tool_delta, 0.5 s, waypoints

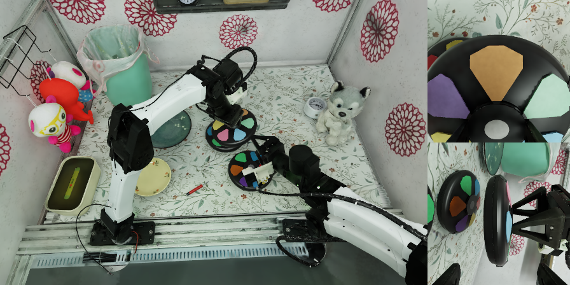R 121 679 427, -60 27 75, -28 -95 12, 71. L 43 677 524, 34 93 11, 75 -20 -63, 52. Camera 832, -2 84 55, 100 2 0

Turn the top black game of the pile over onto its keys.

R499501500500500500499 L494502511495493498478
